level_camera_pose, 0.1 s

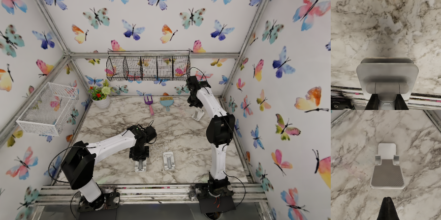R 215 685 616, 27 90 34, 79 0 -61, 0. L -137 786 292, -5 99 -9, 100 6 7, 21. Camera 875, 0 77 64, 100 0 0
R554671404527590534579500439000 L466696323495599491600506507021

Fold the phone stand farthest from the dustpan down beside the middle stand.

L469698325501600499600499510010
